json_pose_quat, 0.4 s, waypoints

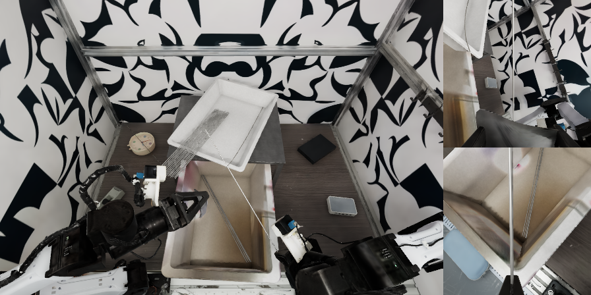R 33 -107 282, 39 48 -79, 63 -76 -15, 2. L 125 94 408, 56 -81 -18, -26 -38 89, 61. Camera -106 48 903, 61 -1 -79, 0 -100 1
{"right": {"position": [0.033, -0.107, 0.282], "rotation": [0.174, -0.898, -0.296, -0.277], "gripper": 0.002}, "left": {"position": [0.125, 0.094, 0.408], "rotation": [0.554, 0.765, 0.062, 0.323], "gripper": 0.061}}

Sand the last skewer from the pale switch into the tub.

{"right": {"rotation": [0.183, -0.897, -0.293, -0.274], "gripper": 0.000}, "left": {"position": [0.125, 0.064, 0.388], "rotation": [0.553, 0.766, 0.061, 0.322], "gripper": 0.056}}
